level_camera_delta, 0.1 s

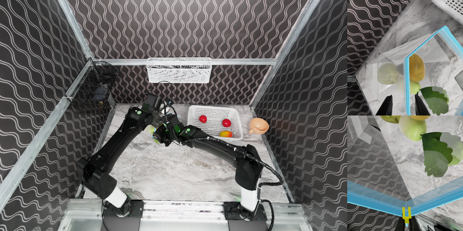R -108 669 411, -71 63 33, 48 77 -42, 7. L -94 602 497, 10 74 66, 65 45 -60, 27. Camera 884, -1 77 64, 100 1 0

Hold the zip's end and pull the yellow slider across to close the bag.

R501502499500500499493 L471493454521515486507
